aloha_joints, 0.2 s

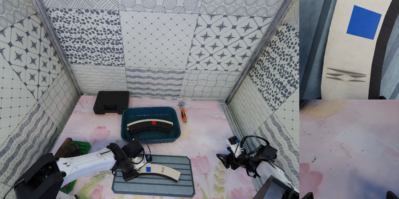R joints -40 79 39 -27 -47 -60, 289 -382 82, 65 39 -65, 50 -86 -1, 79. L joints -46 87 49 -39 2 23, 192 92 34, 8 -19 -98, -94 -35 -1, 55. Camera -55 14 820, 69 1 -72, 4 -100 2
[-0.808, 1.523, 0.848, -0.683, 0.033, 0.400, 0.59, -0.698, 1.382, 0.685, -0.472, -0.815, -1.046, 0.84]

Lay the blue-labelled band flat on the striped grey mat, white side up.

[-0.801, 1.537, 0.836, -0.689, 0.037, 0.386, 0.48, -0.698, 1.382, 0.685, -0.472, -0.815, -1.046, 0.84]
